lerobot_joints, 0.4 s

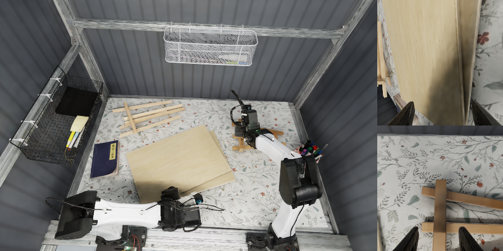R joints 14 108 75 -13 14 10, 496 -217 103, 68 -6 -73, -4 -100 4, 46. L joints -81 79 45 -51 -42 -6, 146 101 88, 66 4 -75, -71 -28 -65, 60. Camera -91 33 953, 57 2 -82, 5 -100 1
{"right_j1.pos": 13.9, "right_j2.pos": 108.3, "right_j3.pos": 74.8, "right_j4.pos": -13.0, "right_j5.pos": 13.5, "right_j6.pos": 9.7, "right_grip.pos": 50, "left_j1.pos": -81.2, "left_j2.pos": 78.9, "left_j3.pos": 45.3, "left_j4.pos": -51.4, "left_j5.pos": -42.3, "left_j6.pos": -6.4, "left_grip.pos": 66}

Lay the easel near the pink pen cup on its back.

{"right_j1.pos": 14.3, "right_j2.pos": 104.9, "right_j3.pos": 82.0, "right_j4.pos": -24.1, "right_j5.pos": 13.8, "right_j6.pos": 10.6, "right_grip.pos": 51, "left_j1.pos": -81.2, "left_j2.pos": 78.9, "left_j3.pos": 45.3, "left_j4.pos": -51.4, "left_j5.pos": -42.3, "left_j6.pos": -6.4, "left_grip.pos": 66}
